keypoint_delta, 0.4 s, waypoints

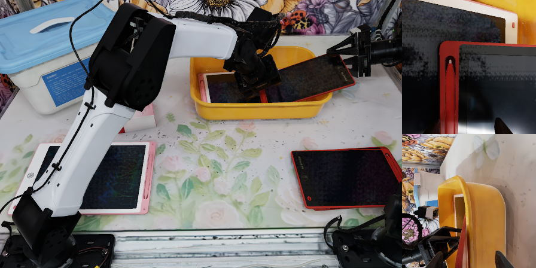R 351 457 678, -87 37 32, 38 92 -2, 50. L 172 507 615, 49 81 33, 85 -53 3, 51. Camera 547, -1 75 67, 100 1 0

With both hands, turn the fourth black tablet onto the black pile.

R500498501502503500498495501 L500500500496502500504498500
